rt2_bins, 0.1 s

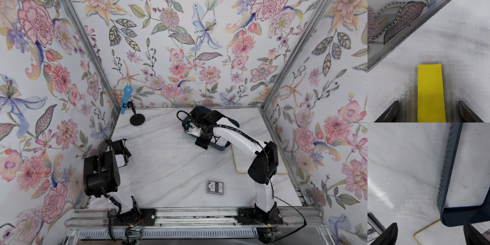R 341 -51 176, 28 -6 -96, 86 -43 28, 78. L 334 471 14, 49 45 -74, 68 -73 0, 70. Camera -124 61 886, 64 0 -77, -1 -100 -1

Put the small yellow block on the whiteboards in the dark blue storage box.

0 117 127 126 131 130 132 29 128 128 128 128 128 128 67
